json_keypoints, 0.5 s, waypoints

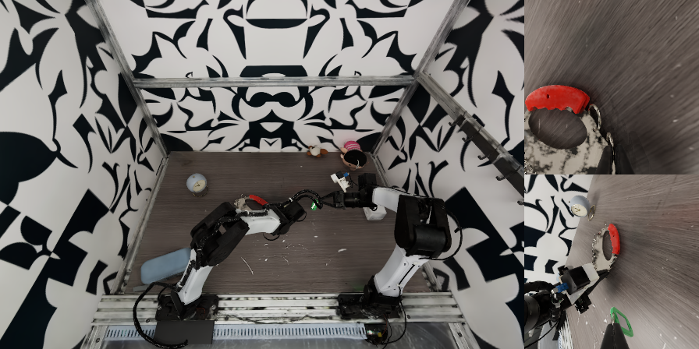R 363 -191 116, 22 90 -38, 37 -43 -82, 1. L 336 13 25, 60 13 -79, -55 -65 -52, 1. Camera -116 62 885, 62 -1 -78, -1 -100 1
{"right": {"points": [335.9, -298.6, 161.0, 358.8, -186.1, 124.4, 366.4, -195.1, 107.3]}, "left": {"points": [264.2, -1.9, 120.1, 329.9, 6.3, 19.4, 341.7, 20.2, 30.6]}}

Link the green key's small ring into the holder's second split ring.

{"right": {"points": [336.1, -298.5, 160.5, 358.9, -185.9, 124.2, 366.0, -194.5, 107.6]}, "left": {"points": [272.9, 12.1, 157.8, 336.5, 6.9, 55.7, 351.1, 15.5, 66.3]}}
